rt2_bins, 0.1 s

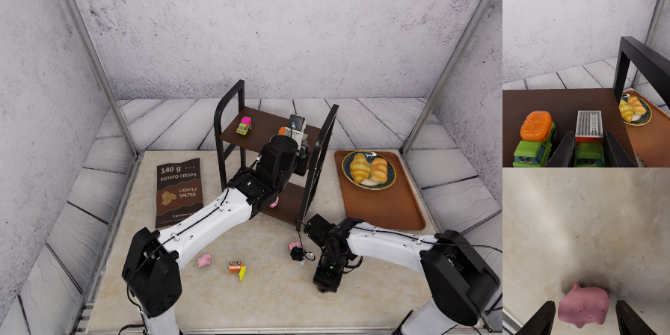R 184 -134 27, -8 4 -100, 90 -43 -9, 58. L 421 -43 363, 88 -45 -18, -45 -89 0, 24. Camera -147 86 893, 67 0 -74, -1 -100 0

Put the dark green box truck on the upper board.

0 128 128 128 127 129 128 159 128 128 128 128 128 128 131
